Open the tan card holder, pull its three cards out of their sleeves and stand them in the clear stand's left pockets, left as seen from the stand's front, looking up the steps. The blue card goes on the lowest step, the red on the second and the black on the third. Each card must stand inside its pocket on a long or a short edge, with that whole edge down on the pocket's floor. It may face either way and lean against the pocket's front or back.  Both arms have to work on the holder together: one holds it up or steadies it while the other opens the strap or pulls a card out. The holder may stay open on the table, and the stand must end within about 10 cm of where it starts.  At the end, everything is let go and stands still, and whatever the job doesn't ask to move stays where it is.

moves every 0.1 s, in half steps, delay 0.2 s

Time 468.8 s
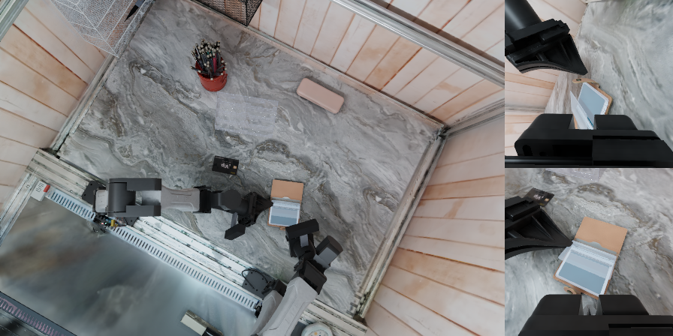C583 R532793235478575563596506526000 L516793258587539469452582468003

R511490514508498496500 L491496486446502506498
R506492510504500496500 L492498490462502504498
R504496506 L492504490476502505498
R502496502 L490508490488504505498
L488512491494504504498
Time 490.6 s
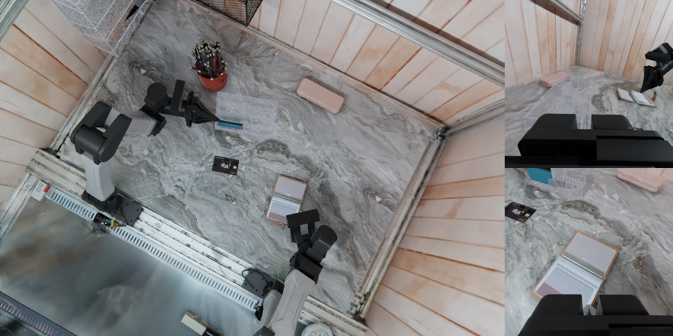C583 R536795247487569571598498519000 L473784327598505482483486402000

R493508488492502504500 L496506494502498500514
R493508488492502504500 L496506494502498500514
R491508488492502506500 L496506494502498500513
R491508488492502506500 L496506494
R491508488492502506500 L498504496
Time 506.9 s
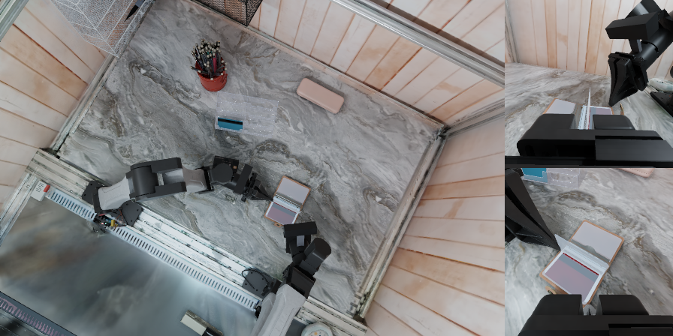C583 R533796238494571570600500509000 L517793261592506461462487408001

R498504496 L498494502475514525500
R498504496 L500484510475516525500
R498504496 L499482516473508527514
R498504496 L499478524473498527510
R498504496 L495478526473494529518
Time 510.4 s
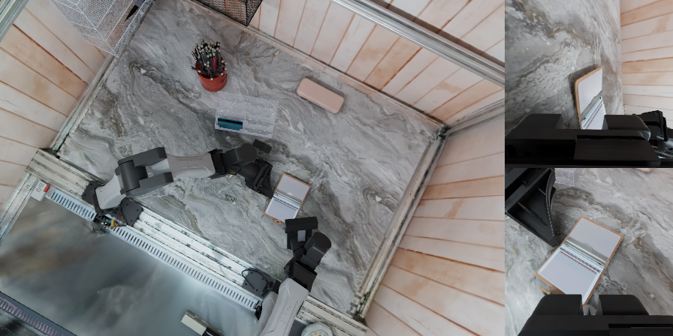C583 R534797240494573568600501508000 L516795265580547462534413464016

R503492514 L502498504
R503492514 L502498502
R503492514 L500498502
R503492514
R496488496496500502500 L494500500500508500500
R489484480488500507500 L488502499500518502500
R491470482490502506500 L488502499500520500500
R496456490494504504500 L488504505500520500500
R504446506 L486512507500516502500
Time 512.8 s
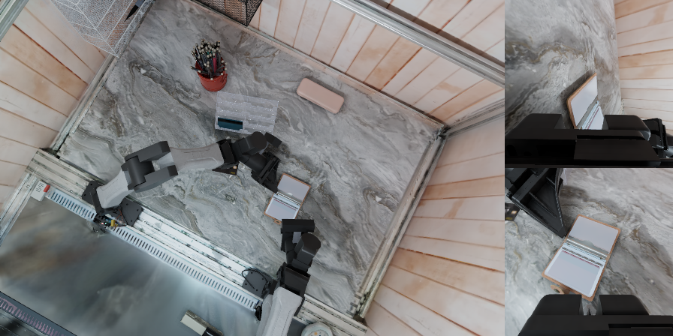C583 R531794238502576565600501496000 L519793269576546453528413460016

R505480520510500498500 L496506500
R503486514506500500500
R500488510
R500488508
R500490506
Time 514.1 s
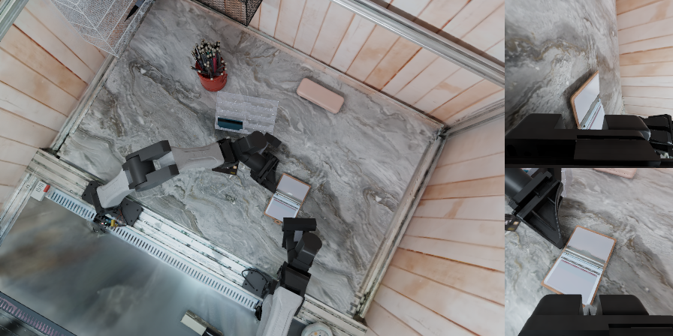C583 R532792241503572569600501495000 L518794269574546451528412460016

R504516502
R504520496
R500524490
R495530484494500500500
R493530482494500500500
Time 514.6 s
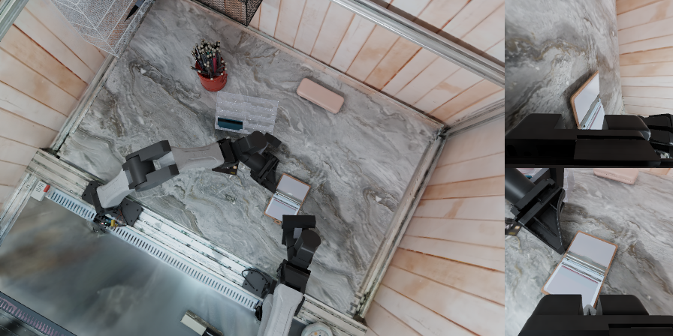C583 R532792244503570571600500496000 L518794269574546451528412460016

R495530482
R499528488
R504522496
R504520498
R504516500
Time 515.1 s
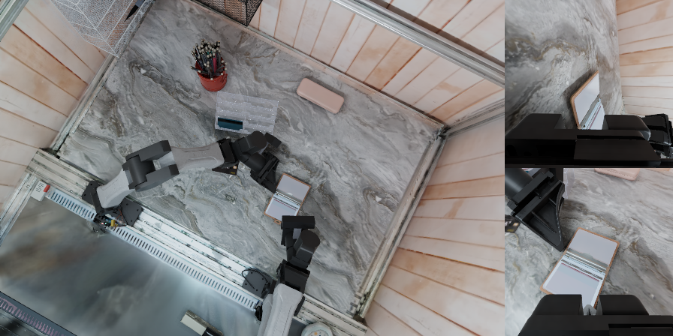C583 R531794243502571571600501496000 L518794269574546451528412460016

R504514504
R506516504
R506516504494502500500
R504514498494502500500
R502514494494502500500
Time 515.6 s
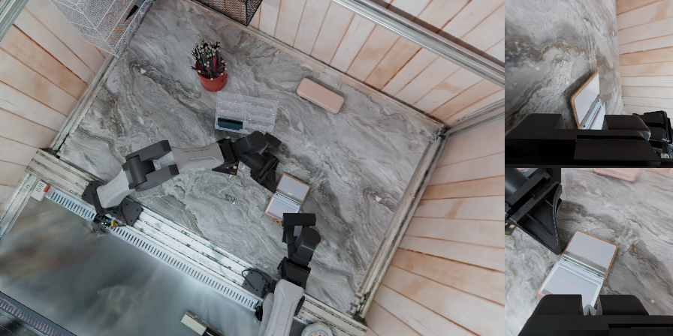C583 R533794246503570571600500496000 L518794269574546451528412460016

R499518486492502500500
R497518484492502500500
R497518484492502502500
R497518484492502502500
R497518484492502502500
R497516484492502502500
R497516484492502502500
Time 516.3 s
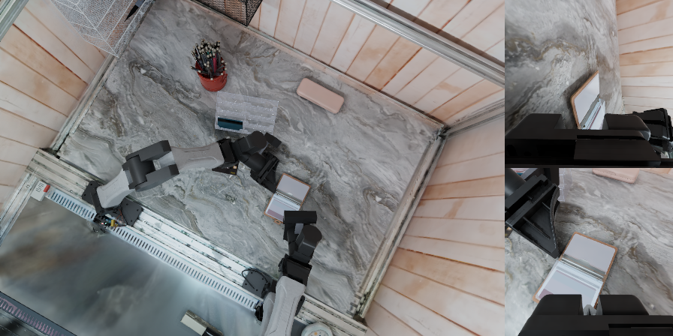C583 R533794247503570571600500496000 L518794269574546451528412460016

R497516484492502502500
R495516484494500502500
R493514486494500502500
R493514486494500502500 L492494506514508491500
R493516484492500502500 L483488513527514483500
R495516484492500502500 L481484513535520472500
R495516484494500502500 L480480509537524466500
R495514484494500502500 L482474503534526458500
R493514486494500502500 L486472497534528454500
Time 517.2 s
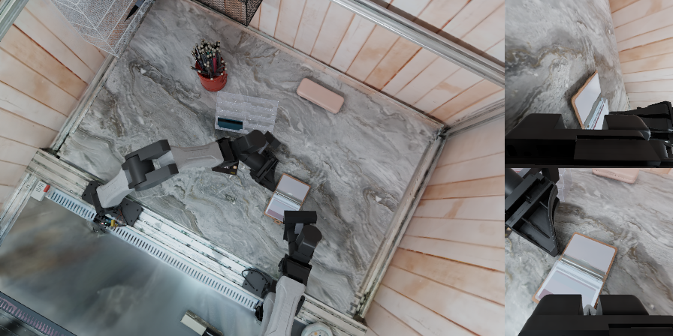C583 R533794247503570571600500496000 L517795271575545452517416448016

R493516484492500502500 L488470493532530453500
R493516484492500502500 L490470490532532451500
R495516484492500502500 L492468490532532449500
R495514484492500502500 L491468488532532449500
R495514484494500502500 L491468488532532449500
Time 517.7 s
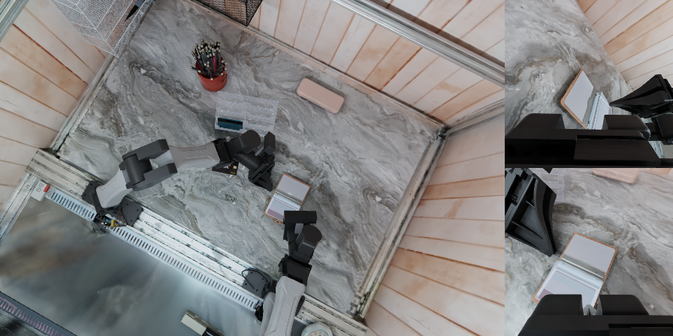C583 R533794247503570572600500496000 L516795271577536447488427433016

R493514484494500502500 L491470488530532449500
R493514484492500502500 L489472486530532449500
R493516484492500502500 L489478486530532449500
R495516484492500502500 L487484487532532451500
R495514484492500502500 L487488487532530453500
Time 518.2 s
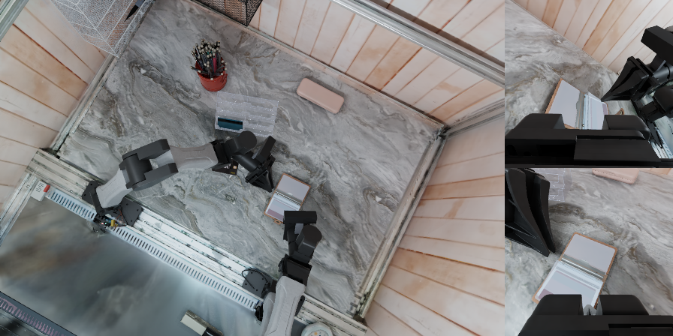C583 R533794247503570572600500496000 L516792270576524439457448426016

R495514484492500502500 L485496487532530455500
R493514484494500502500 L483502485532530457500
R495514484494500502500 L481508485534528458500
R493514484492500502500 L481512485536528460500
R493516484492500502500 L479516485536526464500
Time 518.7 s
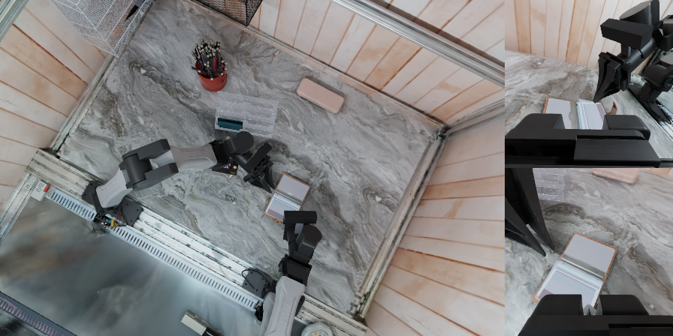C583 R533794247503570572600500496000 L517789269571515432435480427016

R493516484492500502500 L481516485538526464500
R495514484492500502500 L479516483539526468500
R495514484492500502500 L479516481541524470500
R495514484492500502500 L481510481541522470500
R495514484492500502500 L483500481543520470500
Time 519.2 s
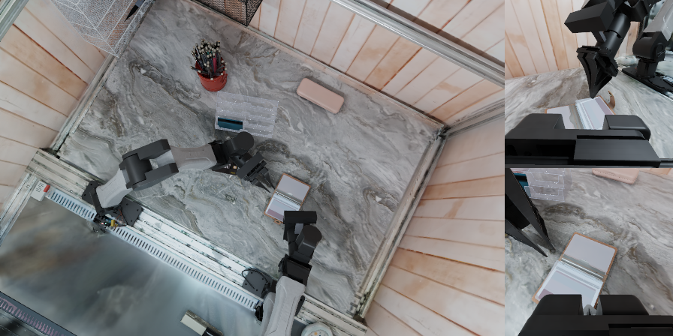C583 R533794247503570572600500496000 L516791269567517427426510434016

R495514484492500502500 L485492481545518470500
R495514484494500502500 L489486482547516470500
R493514484494500502500 L491488486549512470500
R493514484492500502500 L492494490551508472500
R493516484492500502500 L492496492553506474500
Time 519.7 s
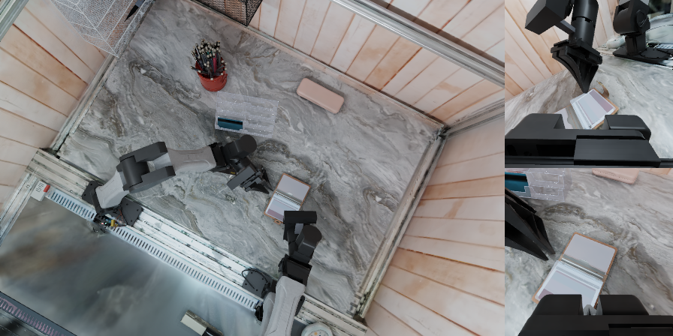C583 R533794247503570572600500496000 L515793268563524426424540449016

R493516484492500502500 L494496494553504474500
R495514484492500502500 L496492496555502474500
R495514484492500502500 L496490498555500474500
R495514484492500502500 L496490498555500474500
R495514484492500502500 L496488498557500471500
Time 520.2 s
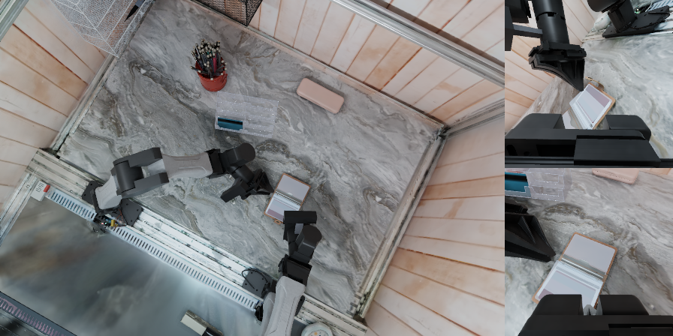C583 R533794247503570572600500496000 L516794267566535433432566468016

R495514484492500502500 L500486500557500469500
R493514484494500502500 L502480500557500467500
R493512486494500502500 L504476502557500467500
R493514484492500502500 L502476500557498467500
R495516484492500502500 L502474500549498470500
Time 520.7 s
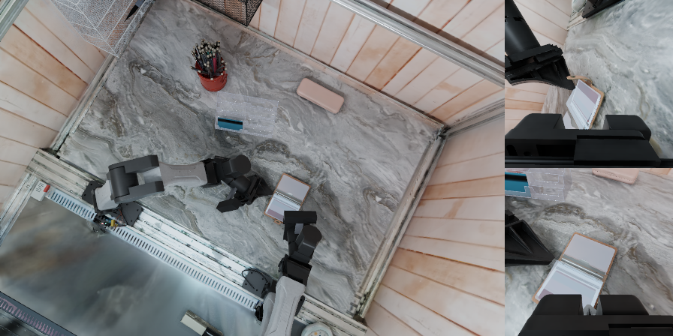C583 R533794247503570572600500496000 L515795267571546447443582495016

R495516484492500502500 L504472500543498472500
R495514484492500502500 L504474498535498476500
R493514484494500502500 L500476496531500479500
R493514484494500502500 L498484492519500485500
R493514484492500502500 L496492490510502494500
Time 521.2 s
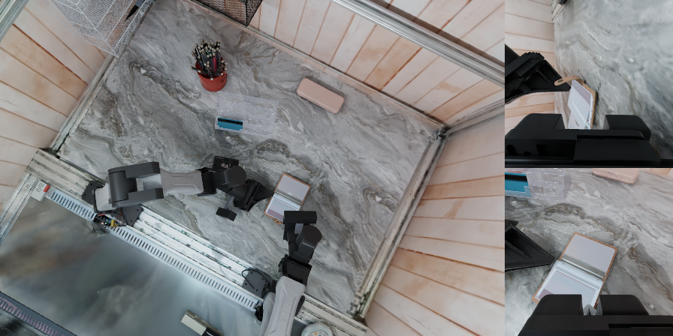C583 R533794247503570572600500496000 L516795266578548459455588516016

R495516484492500502500 L495496488
R495516484492500502500 L495500488
R495514484492500502500 L497502486
R493514484492500502500 L497504488
R493514484492500502500 L495504488
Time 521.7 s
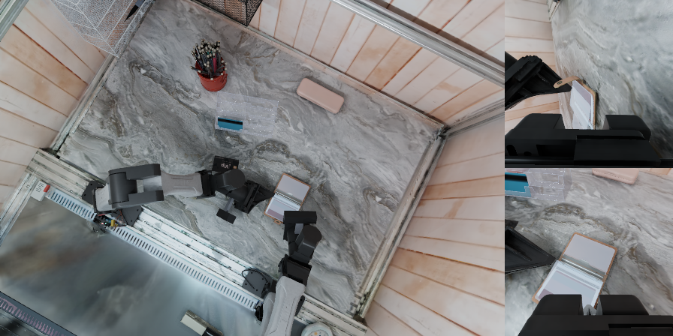C583 R533794247503570572600500496000 L517794266579547460457588520016

R495514484492500502500 L496504490
R495514484492500502500 L496504490
R495514484492500502500 L496506490
R495512486494500502500 L496506490
R495512486494500502500 L496506492
R493514484492500502500 L494506494
R493514484492500502500 L494506498
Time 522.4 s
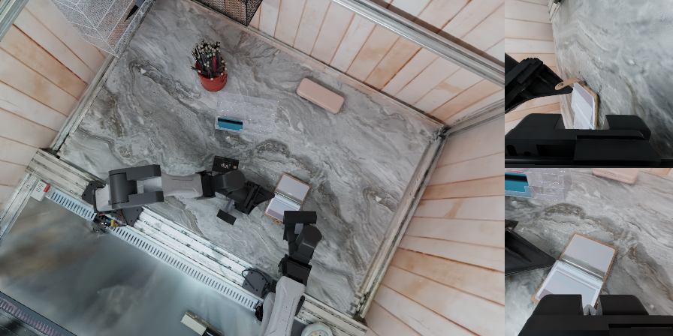C583 R533794247503570572600500496000 L517794265579547460458588520016

R493514484492500502500 L494506500
R495514484492500502500 L496506500
R495514484492500502500 L498504500
R495514484492500502500
R495514484492500502500
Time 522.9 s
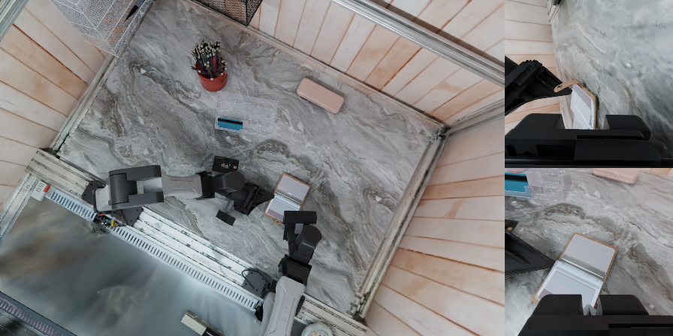C583 R533794247503570572600500496000 L516794264579547460458588521016

R495514484492500502500 L498504500498502502500
R495514484492500502500 L498506498
R493512486494500502500 L502504496
R493512486494500502500 L504502492
R493514486492500502500 L506500492
R495516484492500502500 L510498490500504500500
R495514484492500502500 L510498492
R495512484494500502500 L510498496
R495514484492500502500 L512498497498500502485
R493514484492500502500 L512498497498498502485
R496502492494500502500 L512498497
R498488500496500502500 L512496497
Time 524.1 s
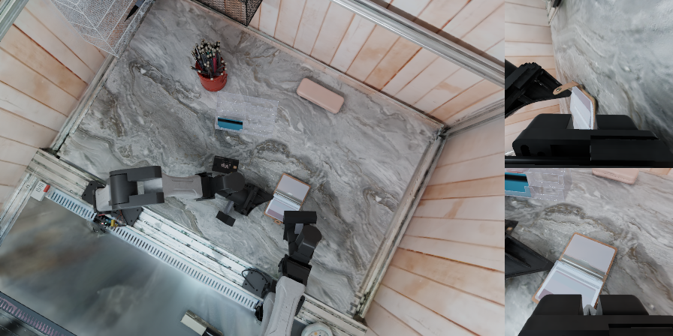C583 R533794247503570572600500496000 L516795263578547459458588521002

R500478498 L512496497
R500466500 L508496496
R500466504
R502466510 L498504498
R502466496508490496500 L494504500484498509500
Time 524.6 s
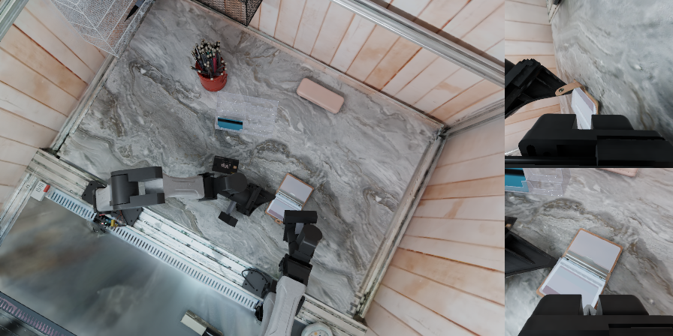C583 R533794245502574567600502495000 L518794263578547459458588521000

R499468478510482496500 L492502498473496515500
R494470464512474495500 L492500492463494518500
R490474462512468497500 L492496490461494518500
R485482471508468498500 L492492494465496516500
R486486491508474498500 L492490494463494516500
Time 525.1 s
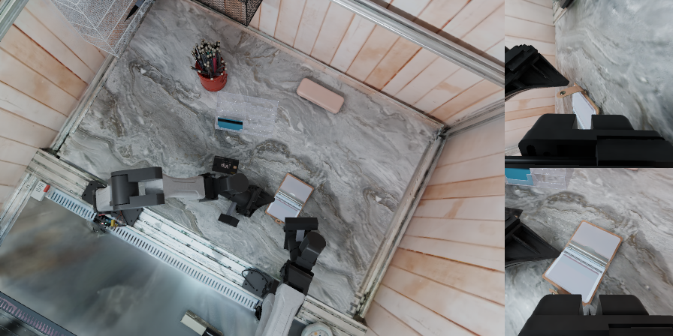C583 R533793237499575566600502500000 L517795261576547455451587508000

R490484508512480495500 L490488492459492516500
R499480518514486493500 L487488487455488516500
R507476524516490493500 L483488481451484514500
R511472528518492491500 L481488477452482510500
R511472528518494491500 L479488477456482508500
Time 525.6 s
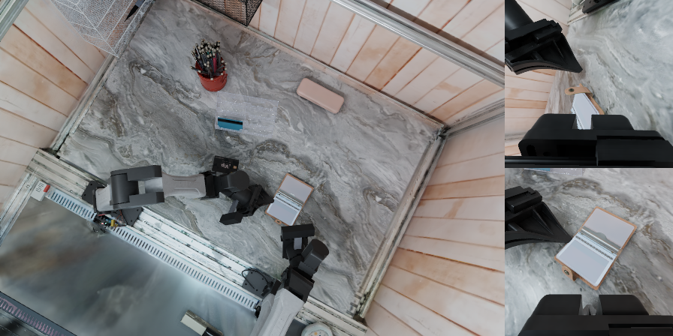C583 R529795232491577563600505508000 L517795260575544451443581484000

R511472528518494491500 L479488479462484506500
R513474525516496493500 L479490477464484506500
R513478523514498493500 L479490477466482505500
R511480520510498494500 L479490477468482505500
R509484514508498496500 L483490483476488505500
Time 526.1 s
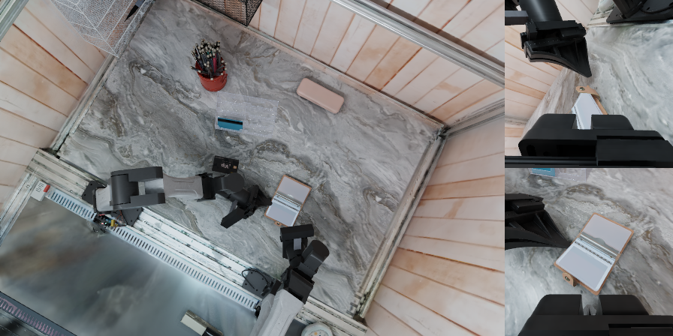C583 R529793233490575566599504511000 L515795258580536451444573462000

R506488510 L485492489484492505500
R504490508 L488492495490496502500
R504494504 L488492497
L488492497
L488492497
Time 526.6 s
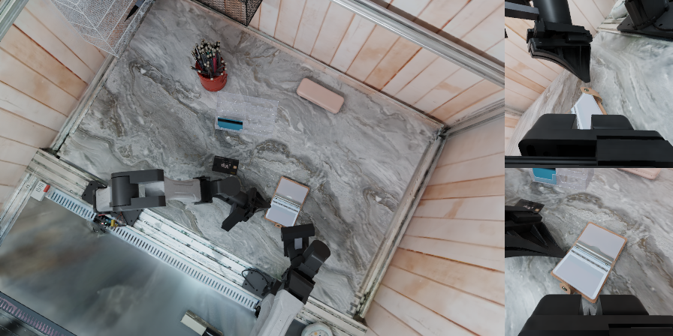C583 R530791236491572569599502512000 L515794256582533453445567450000

L490492496
L494492498
L502484500
L506482504
L504488504
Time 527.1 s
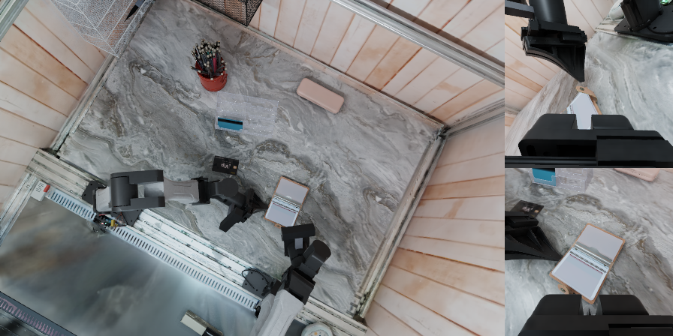C583 R531791236491572569599501512000 L512795255581533453444565449000

L502496502
hold
hold
R509500518500518500500 L498504504514512497500
R520498537502534500500 L492506504526524497500
R520498541504528498500 L488508505534532495500
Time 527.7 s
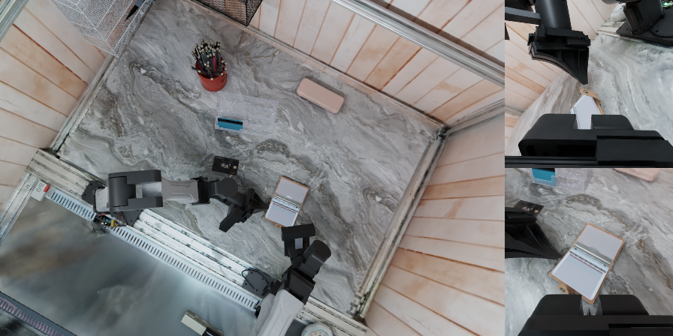C583 R531791236492572569599501511000 L513794255582532452445567450000

R520502537504518498500 L490502510536536492500
R517508521502512498500 L497494516538534490514
R511512514502508498500 L503488518538532488507
R506512506502506498500 L511484522541520484509
R502516502 L515486527545508482500
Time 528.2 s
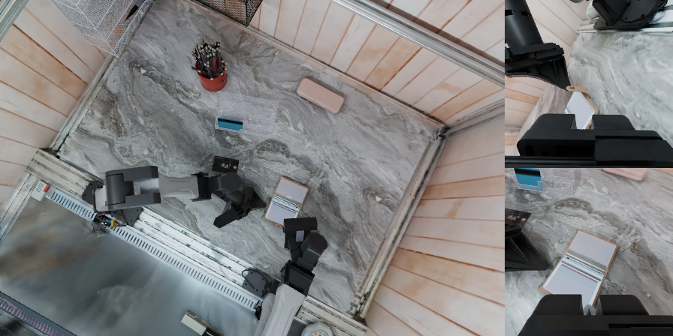C583 R533792241497572569600501503000 L511795257573541446440576475012

R498522494 L515492525547504480511
R495528488494504502500 L517490525549500480500
R493528486494504502500 L517488525549500480500
R495528486496504500500 L517488521549500478500
R498526494 L515488513547498478500
